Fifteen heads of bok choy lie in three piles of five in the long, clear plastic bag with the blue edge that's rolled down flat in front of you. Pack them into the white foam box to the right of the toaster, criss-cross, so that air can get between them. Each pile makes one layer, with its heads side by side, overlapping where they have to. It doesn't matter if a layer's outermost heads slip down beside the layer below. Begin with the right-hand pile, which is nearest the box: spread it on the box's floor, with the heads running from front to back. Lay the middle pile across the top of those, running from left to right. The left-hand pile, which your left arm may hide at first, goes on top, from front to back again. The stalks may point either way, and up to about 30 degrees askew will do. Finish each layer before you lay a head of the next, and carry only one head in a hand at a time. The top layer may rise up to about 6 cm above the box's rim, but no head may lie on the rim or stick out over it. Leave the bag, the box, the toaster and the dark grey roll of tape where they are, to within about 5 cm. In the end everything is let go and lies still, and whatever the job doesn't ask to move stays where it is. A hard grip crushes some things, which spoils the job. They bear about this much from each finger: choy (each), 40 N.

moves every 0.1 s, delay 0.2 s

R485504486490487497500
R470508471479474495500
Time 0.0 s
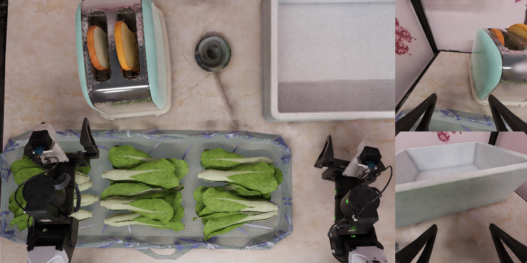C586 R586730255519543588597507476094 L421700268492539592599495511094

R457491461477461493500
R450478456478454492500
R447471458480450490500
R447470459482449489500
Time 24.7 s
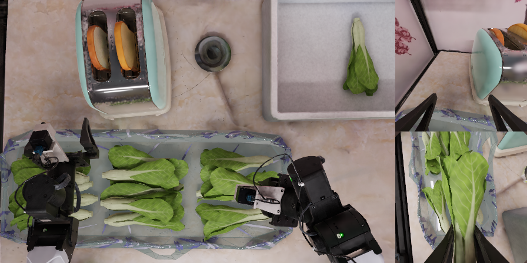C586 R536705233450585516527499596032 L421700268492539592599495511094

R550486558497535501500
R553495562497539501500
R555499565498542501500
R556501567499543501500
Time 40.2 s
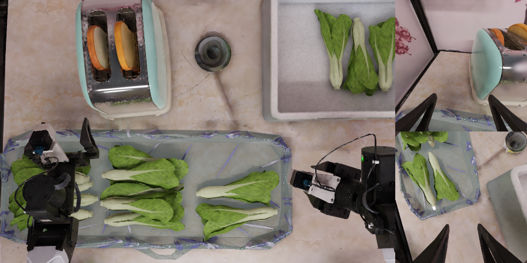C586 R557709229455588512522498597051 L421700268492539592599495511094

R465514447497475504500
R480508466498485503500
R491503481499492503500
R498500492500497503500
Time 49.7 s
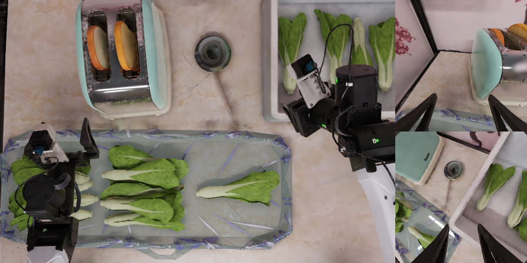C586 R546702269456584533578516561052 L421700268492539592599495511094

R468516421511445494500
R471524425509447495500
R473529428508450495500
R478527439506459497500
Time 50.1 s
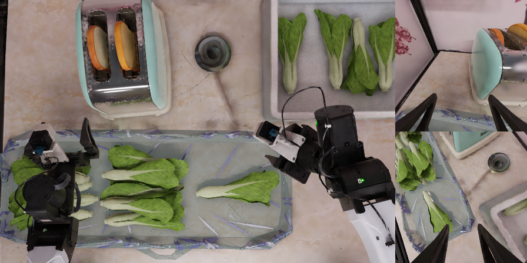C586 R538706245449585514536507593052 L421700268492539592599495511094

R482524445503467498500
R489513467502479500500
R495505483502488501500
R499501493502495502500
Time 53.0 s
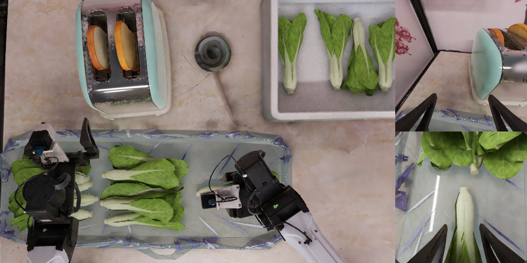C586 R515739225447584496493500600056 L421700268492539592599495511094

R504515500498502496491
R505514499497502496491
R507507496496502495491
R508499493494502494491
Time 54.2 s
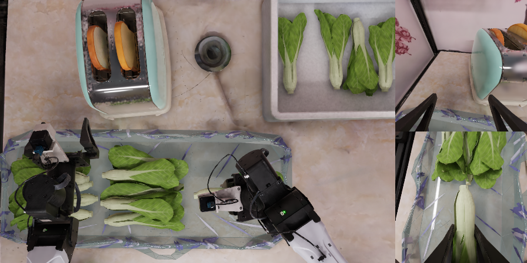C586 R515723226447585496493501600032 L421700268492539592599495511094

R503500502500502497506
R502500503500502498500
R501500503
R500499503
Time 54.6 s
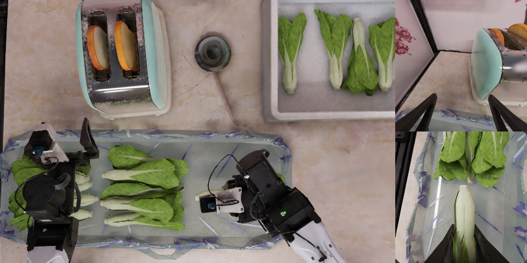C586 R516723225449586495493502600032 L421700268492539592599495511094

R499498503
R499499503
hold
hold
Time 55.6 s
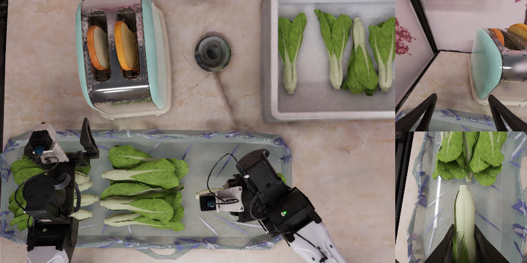C586 R517721226450586496497503600032 L421700268492539592599495511094

R535447546501526501500
R538449552502530502500
R543464559502535503500
R547477565502539504500
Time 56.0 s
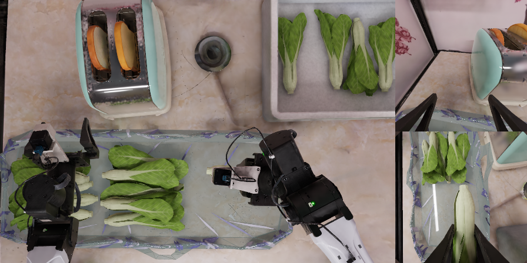C586 R525704242448585512522500598032 L421700268492539592599495511094

R551493571501543504500
R552501576502546504500
R553502578503547504500
R555499580505548504500
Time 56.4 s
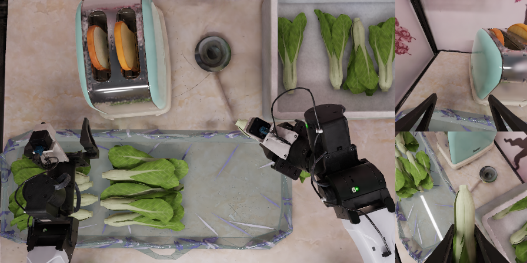C586 R539698261455583533559500581032 L421700268492539592599495511094

R556497580506548504500
R558498579506548504500
R557501575505547503500
R556503572505545503500
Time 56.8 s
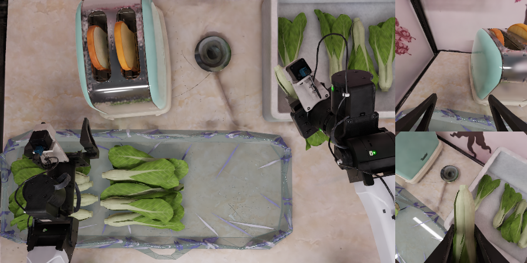C586 R553699283473581551589501545032 L421700268492539592599495511094

R549511563504538502500
R542519553502532501500
R531535536498522500500
R521547526495515499500
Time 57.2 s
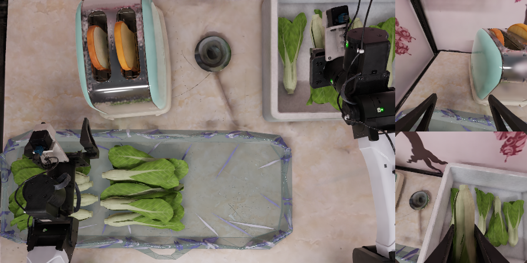C586 R564700305492578562600503509032 L421700268492539592599495511094

R514559513493508499500
R510563509492505498500
R509560506494503498500
R509557507496503498500
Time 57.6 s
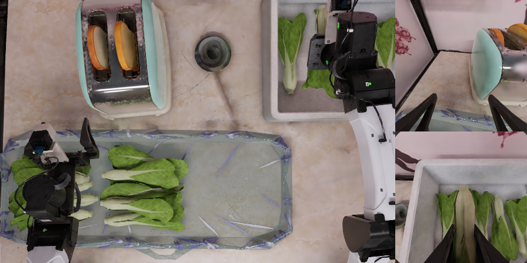C586 R566716309498583555600503499032 L421700268492539592599495511094

R509549506497502498500
R509540507
R509527506501502499500
R509519505
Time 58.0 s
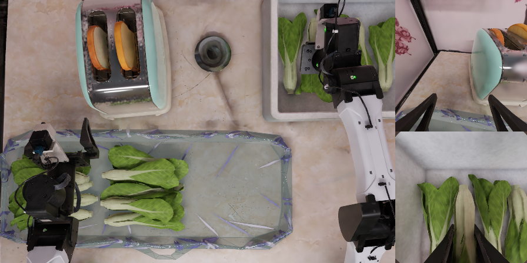C586 R567731309499587549600502499032 L421700268492539592599495511094

R508511505501502499521
R508508505501502499521
R508506503500502499512
R508507501
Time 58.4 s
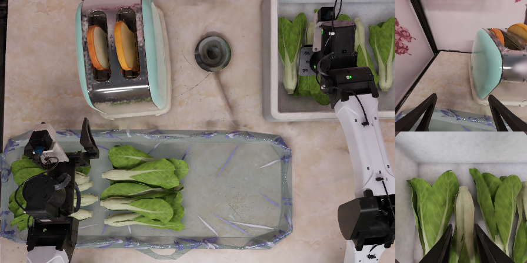C586 R567733308499587549600502498052 L421700268492539592599495511094

R509496499
R508486498498502498500
R508467500501502498500
R508452503505502499500
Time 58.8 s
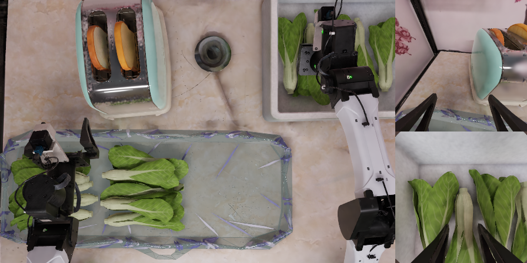C586 R567732308499588548600502498052 L421700268492539592599495511094

R508449499506502499500
R509443494508502499500
R509433483508502499500
R510424474508502499500
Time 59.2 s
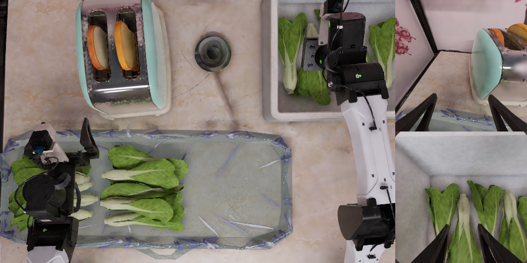C586 R567720309499586551600502498052 L421700268492539592599495511094

R511432457503502498500
R512445446498502498500
R512462447495502498500
R512469454496502498500
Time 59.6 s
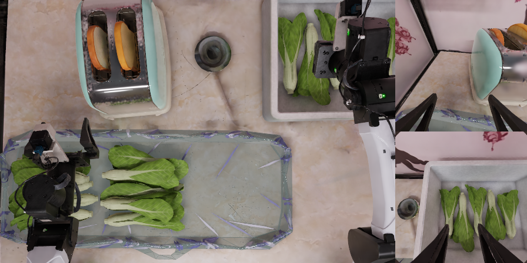C586 R568698299498583556600503498052 L421700268492539592599495511094

R511483471497502498500
R510493483498502498500
R509499493
R509501496
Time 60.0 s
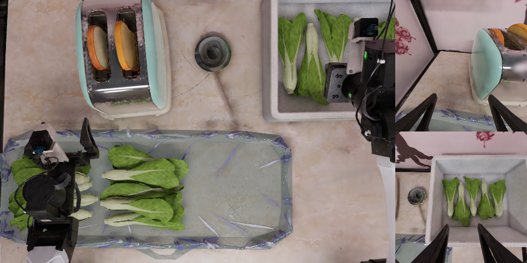C586 R569690288499584553600503498052 L421700268492539592599495511094

R509499497
R509499498
R507497498
R504494500
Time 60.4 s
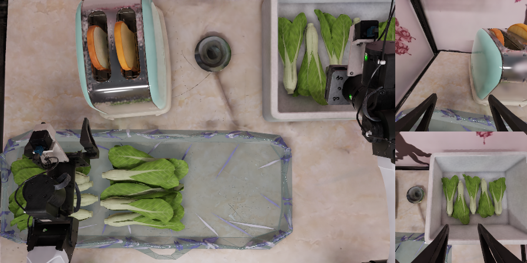C586 R570691287500586551600502497052 L421700268492539592599495511094

R501493501
R500494502
R500498502
R500500502
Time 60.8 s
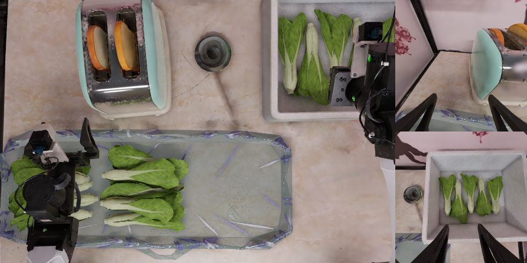C586 R571690287501585552600501496052 L421700268492539592599495511094

R500501502
hold
hold
hold
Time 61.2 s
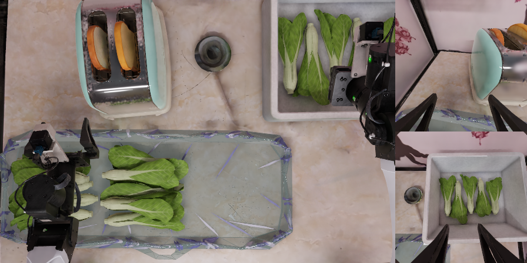C586 R571690287501585553600501496052 L421700268492539592599495511094

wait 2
R484501493501491499500 L493507487492492496500
R468501487503483498500 L487514474484483492500
R448502473503473497500 L482507461480475488500
R430499466504467497500 L481497456480471486500
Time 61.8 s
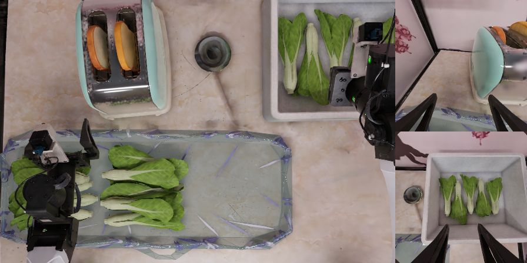C586 R571692285501585552600499500052 L420702265488544589598493516094

R420500459504463497500 L481490455481468485500
R418503456503462497500 L481492454480466484500
R420507454502462496500 L483501454479466484495
R421510453501462496500 L484506454479466484495
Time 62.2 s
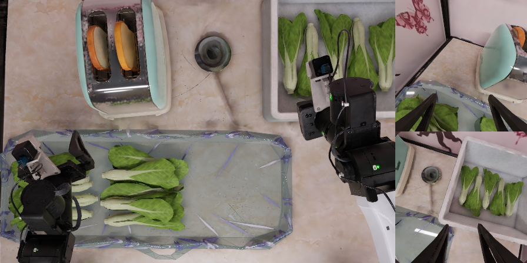C586 R551693270486585551594495534052 L416696255475558578589483542094

R421511452501462496500 L485509455479467484491
R422511450501462497500 L487509456479467484491
R423510449500462497500 L488511458478467484491
R424510448500462497500 L490512457477467484492
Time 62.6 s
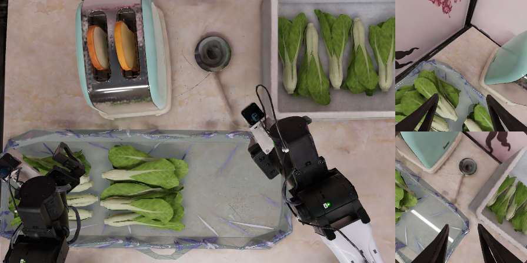C586 R528697254472586543573490567052 L413694246467573560569476568083

R424510448500462497500 L490511457477468484491
R424514447499462496500 L491510456477468484492
R426517449498464495500 L490509456477468484491
R427520452497465494500 L492509457476468483492
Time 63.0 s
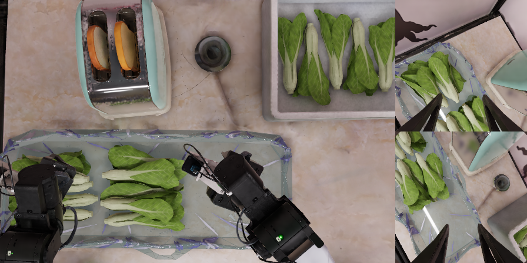C586 R506698237460586531541486590052 L412695238467587537543479588071

R438519458496471494500 L493507459477470484491
R448517462496475495500 L494506460478472484492
R469514475496485496500 L494504466482477487493
R485512485496492497500 L493503473485481490500
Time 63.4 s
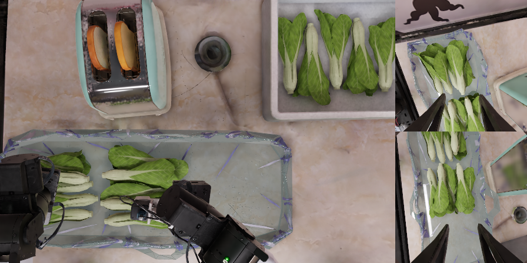C586 R485701226455587519510484598052 L409696231475596515513488598059

R495511492496497497500 L496502479488487494500
R497511494496498497500 L498502483490492496500
R497511495495498497500 L500502484492496498500
R498511495496498497500 L499502485493497499500
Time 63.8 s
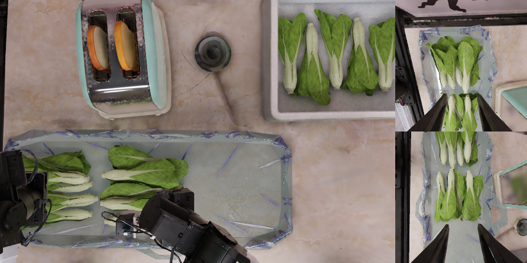C586 R481701223454587517505484599052 L407697227481598505499495600056

R497511495496498497500 L499501486493497499500
R498511495496498497500 L498501486493497499500
R499507497497499498500 L499501488494497500500
R499503497 L499501491496498500500
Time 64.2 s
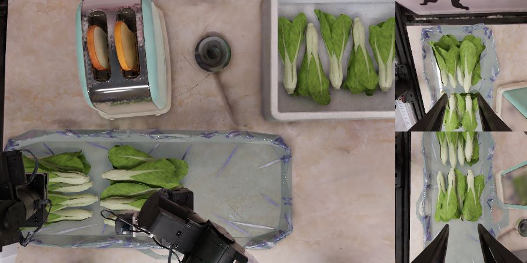C586 R481703223456589514504486599052 L408697226482598502498497600056

L500501495
R499498499 L500500497
R499498500 L499500499
hold
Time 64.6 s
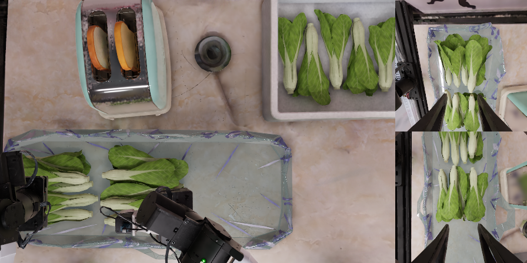C586 R481704222457589513503487599052 L408697224483599499496501600056

hold
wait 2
R491508508500499501500
R483516516501498502500
R473530526
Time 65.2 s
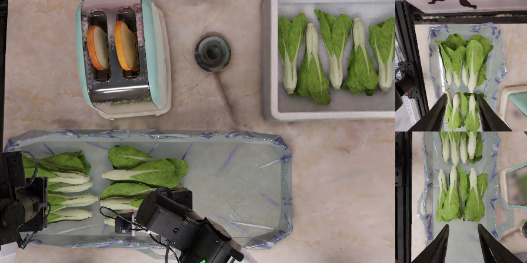C586 R481704222456589513503487599052 L408697223483599498496501600056

R469539534
R466543537501499502495
R468542538502500502495
R471539531502500503500
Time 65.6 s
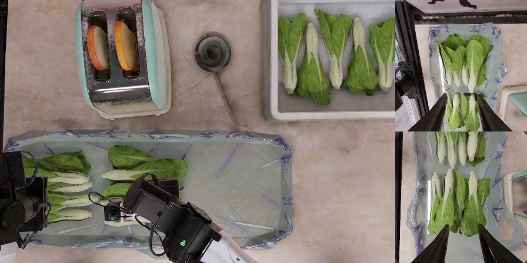C586 R471716229457590510500489599051 L408697223483599498496501600056

R474537524502500503500
R479534516502500502500
R482530513
R486524510
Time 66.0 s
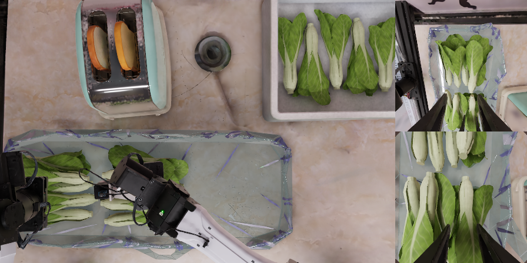C586 R463729235457590510500488599048 L407697224482598499495501600056

R488519509
R489521508502501502500
R490525508
R491528507502500502495
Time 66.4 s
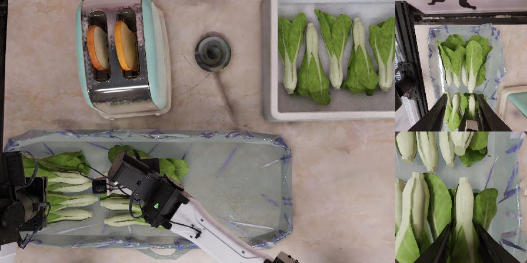C586 R462732237457590510500489599048 L407697224482598499495500600056

R491531507502500502495
R492531507502501501491
R493531507502501501491
R494531507502501500491
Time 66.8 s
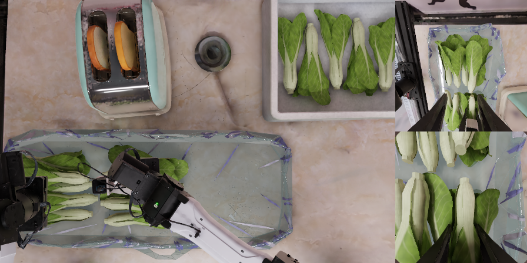C586 R461733236457590509500490599041 L407697224482598499495500600056

R495532506502501500491
R499525505501501498491
R501517503500502496491
R503499502500502495491
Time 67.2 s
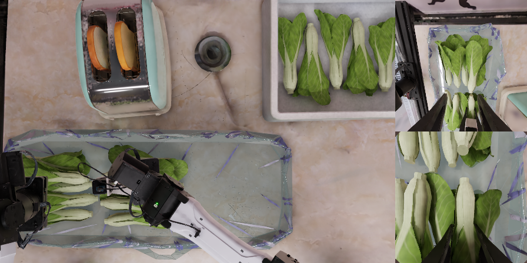C586 R461733236456590508499490600036 L407697224482598499495500600056

R505482501499502495495
R499464505502502499495
R495449508504501502495
R497464506503501502506
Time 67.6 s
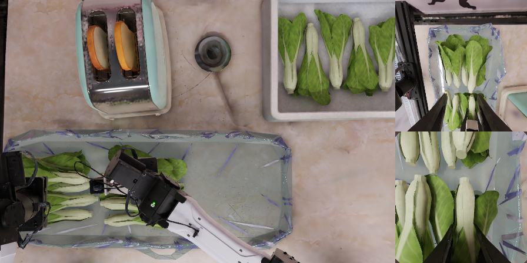C586 R460728236457590509499490600035 L407697224482598499495500600056

R502488502
R509512497497502494500
R509514497497502494500
R505511500499501496500
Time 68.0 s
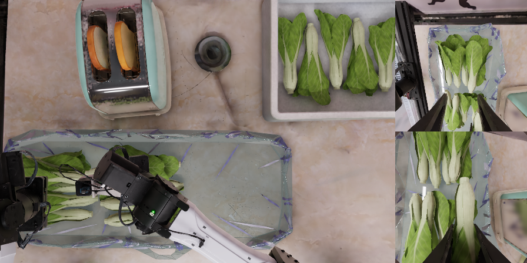C586 R458716238453587512500487599035 L407697224482598499495500600056

R503506502
R502504502
R501503502
R500502501
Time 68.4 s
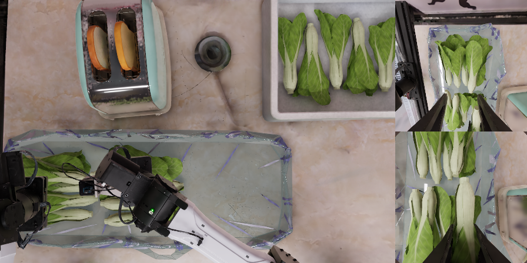C586 R459718238456589511500488599035 L407697224482598499495500600056

R500502501
R500502500
hold
hold
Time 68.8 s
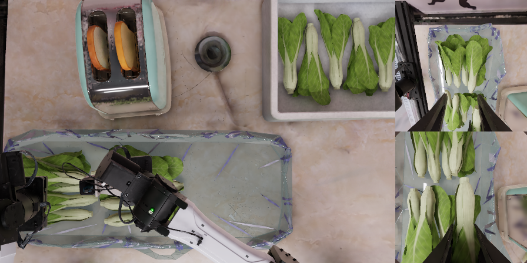C586 R459719238456589511500487599035 L407697224482598499495500600056

hold
R513491505503499502500
R525483509506498503500
R549468511508498503500
R560441519513497507500
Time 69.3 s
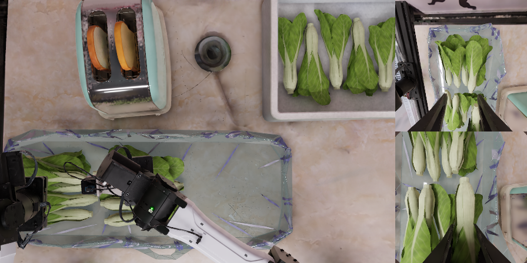C586 R464725236461592508499490600035 L407697224482598499495500600056

R570426524515497509500
R574427523516496509500
R574439520515495507500
R574452517513494504500
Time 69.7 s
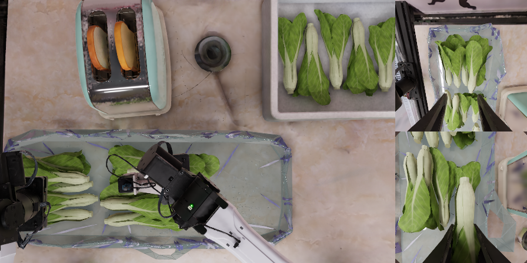C586 R487712242460590516500483599035 L407697224482598499495500600056

R570460526515493504500
R568465533516493504500
R567471543518493504500
R564475550520493503500
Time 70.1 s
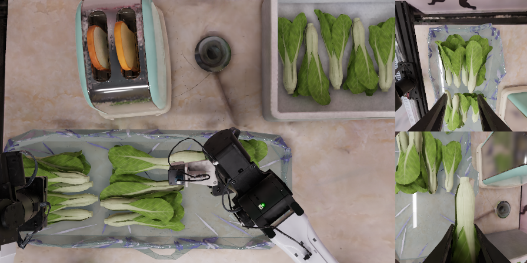C586 R512703252459588525501473596035 L407697224482598499495500600056

R562478553521493503500
R561479554522493503500
R560481555522493502500
R560485557521493502500
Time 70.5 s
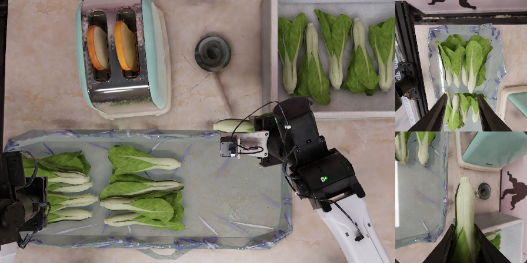C586 R535700270458582538502459591035 L407697224482598499495501600056

R559489559520493501500
R560487561520493501500
R560483561521494501500
R561480561521494501500
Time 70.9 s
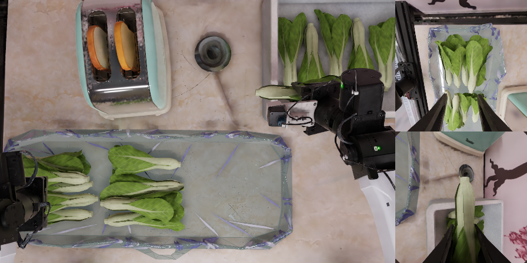C586 R557701289458576550503446584035 L407697224482598499495501600056

R558484559520495501500
R555489557519496500500
R542503552516496500500
R532512549514497500500
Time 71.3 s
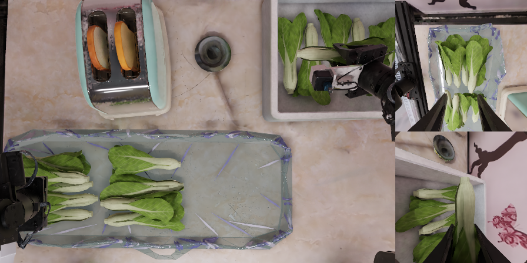C586 R579700309458567561504434575035 L407697224482598499495501600056

R518526544510497500500
R508534541508497500500
R502535535506497500500
R500533531506497501500
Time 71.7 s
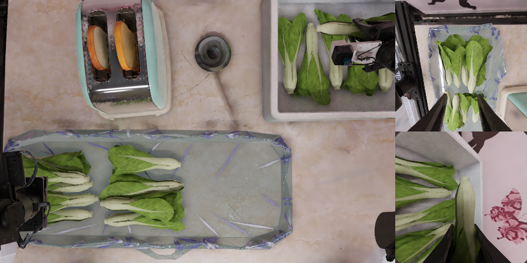C586 R588712324459563566505430571035 L407697224482598499495501600056

R498521524506497501500
R497511520507497500500
R496499514507497500500
R495502509505497501500
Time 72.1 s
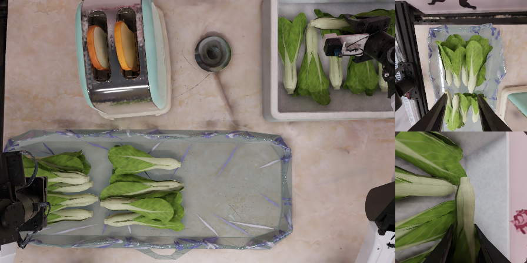C586 R589724331459563566505429570035 L407697224482598499495501600056

R495500503503497501527
R495498501503497501527
R495499498501497501516
R495503492498497501500
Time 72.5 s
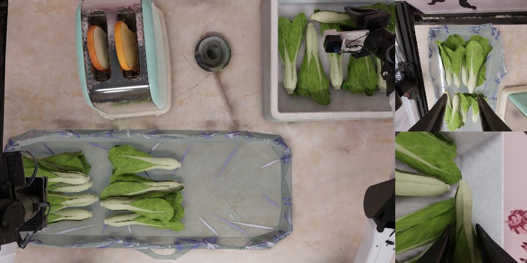C586 R588722334459558570504424565060 L407697224482598499495501600056

R495495482497497501500
R494487472497497501500
R494473462494498502500
R495463457493498503500
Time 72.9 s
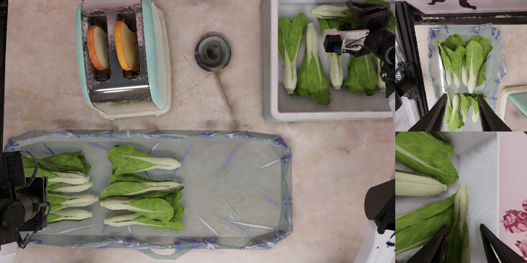C586 R588722332458558570503424565060 L407697224482598499495501600056

R493447463496499502500
R488435467499500501500
R477436465499501501500
R467447460496502501500
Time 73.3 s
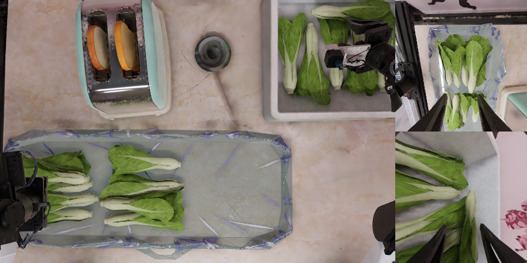C586 R586715320457563565504430571060 L407697224482598499495501600056

R450466449492503502500
R440479442489503502500
R437486435487504502500
R440484436488505502500
